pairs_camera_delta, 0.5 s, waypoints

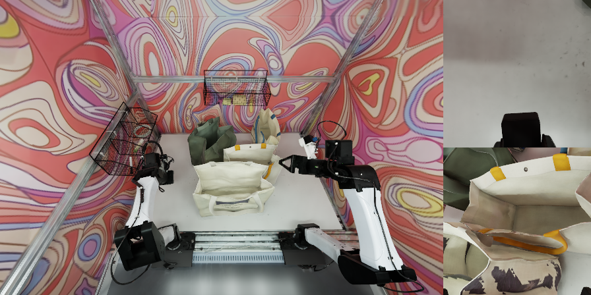R 281 65 647, -54 -4 84, 84 12 54, 92. L -282 166 827, -1 25 97, 100 -7 3, 24. Camera 893, -1 -63 -77

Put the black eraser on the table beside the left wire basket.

L: position x=-1 y=+47 z=+45 rotation rx=-2.1 ry=+0.7 rz=+1.2 grip=-5
